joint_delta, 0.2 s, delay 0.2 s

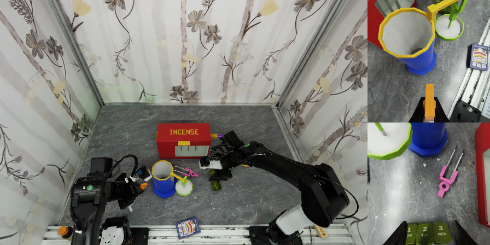R joints 32 89 58 -39 -30 -58, 234 -57 100, -3 58 -82, 100 8 2, 57. L joints 7 41 47 -79 35 63, 131 228 177, 30 -53 -79, -88 -48 -2, 13. Camera -123 75 891, 63 -2 -77, -1 -100 1

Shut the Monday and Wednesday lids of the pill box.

R487508491488485455501 L500500500500500500487
